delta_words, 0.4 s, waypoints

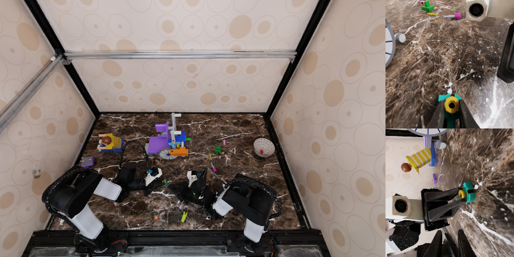R -92 823 319, -84 34 42, 30 94 -17, 21. L -148 863 363, 83 48 29, 34 -3 -94, 18. Camera 888, 1 77 64, 100 -1 0

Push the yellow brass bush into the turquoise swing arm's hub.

R right 0 tipaway 0 close 1 L left 1 down 1 away 2 ccw 1 open 15
